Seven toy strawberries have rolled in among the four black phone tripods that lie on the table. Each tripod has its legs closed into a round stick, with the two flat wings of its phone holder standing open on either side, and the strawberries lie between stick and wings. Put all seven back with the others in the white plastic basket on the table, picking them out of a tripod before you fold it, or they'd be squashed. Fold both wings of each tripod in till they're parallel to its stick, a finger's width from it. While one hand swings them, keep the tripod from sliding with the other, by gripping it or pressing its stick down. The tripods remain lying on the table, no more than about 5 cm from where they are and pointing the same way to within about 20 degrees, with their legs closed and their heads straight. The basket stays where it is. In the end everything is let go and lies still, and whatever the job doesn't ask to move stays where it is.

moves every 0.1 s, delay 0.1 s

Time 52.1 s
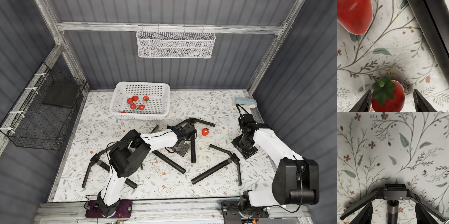C552 R596711340515599503548495412058 L518725354511595528584506445057

L500499500500499500490
L500500500500500501490
L500499500500500500490
L500499500500500500490
L500499500500500500490
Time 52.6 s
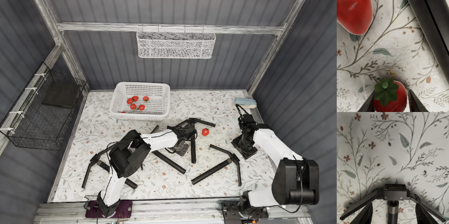C552 R596711340515599503548495412058 L518725354511595528584506445040

L500499500500500500490
L494486495500500503490
L488473490499500506490
L483450498501501506490
L482427509505502505495
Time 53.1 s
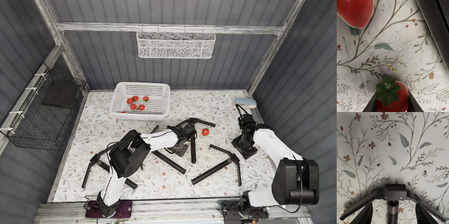C552 R596711340515599503548495412058 L515725352507597525583508445034

L479414528510503502495
L472415542513504502495
L463426549512503504505
L460436551511504506500
L461443555512504506500
